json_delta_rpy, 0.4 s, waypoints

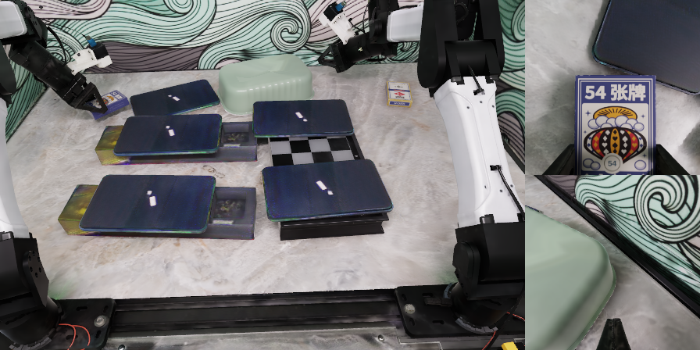R 640 -185 71, 55 65 -52, 76 -65 -2, 0. L 521 371 40, 26 -41 -87, -76 -64 7, 61. Camera -218 -13 508, 71 -1 -70, -3 -100 -2

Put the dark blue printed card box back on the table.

{"right": {"position": {"x": 5.4, "y": 5.2, "z": -13.2}, "rotation": {"roll": 1.5, "pitch": -1.7, "yaw": 1.0}}, "left": {"position": {"x": 8.5, "y": 3.6, "z": 4.9}, "rotation": {"roll": 1.0, "pitch": -2.6, "yaw": 0.0}, "grip": 0.54}}
